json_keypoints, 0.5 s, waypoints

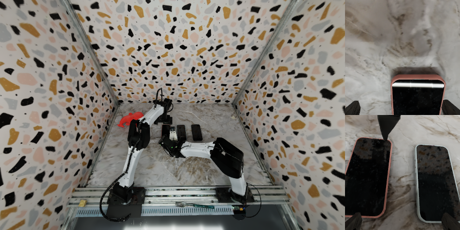R 338 36 52, 78 -3 -63, 3 -100 8, 93. L 471 117 48, 12 2 -99, 0 -100 -2, 93. Camera -54 61 794, 64 -2 -77, -1 -100 1
{"right": {"points": [244.6, 39.8, 127.4, 336.0, 92.9, 47.2, 339.2, -20.1, 56.1]}, "left": {"points": [456.3, 114.8, 167.1, 471.0, 60.5, 46.9, 470.8, 173.9, 49.1]}}

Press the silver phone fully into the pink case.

{"right": {"points": [240.1, 37.8, 145.6, 336.7, 94.6, 74.1, 338.0, -19.4, 76.2]}, "left": {"points": [453.2, 124.3, 193.9, 472.3, 67.1, 75.6, 473.0, 181.1, 75.5]}}
